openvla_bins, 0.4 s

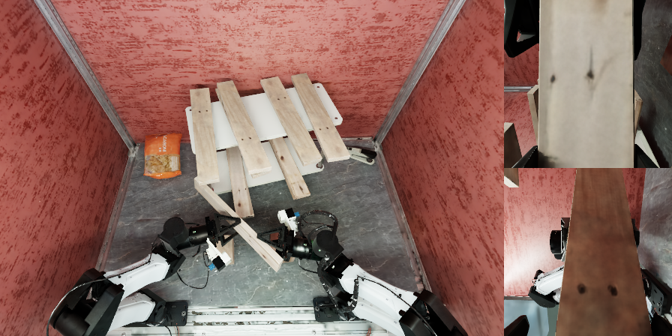R 28 216 791, -99 -13 9, 0 54 84, 91. L -46 179 830, 97 -21 13, 1 56 83, 64. Camera 1005, -2 -56 -83

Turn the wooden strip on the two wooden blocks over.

126 129 128 130 129 128 254 128 128 128 128 129 129 127
